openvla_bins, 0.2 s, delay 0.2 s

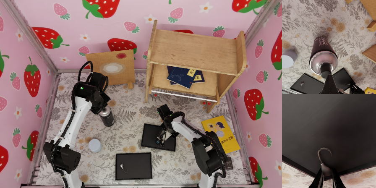R 173 215 1095, 13 38 92, -71 -61 35, 18. L -192 62 950, 6 29 95, 68 -71 17, 0. Camera 1085, 0 -47 -88

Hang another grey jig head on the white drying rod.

123 129 119 127 138 146 0 128 128 128 128 128 128 0
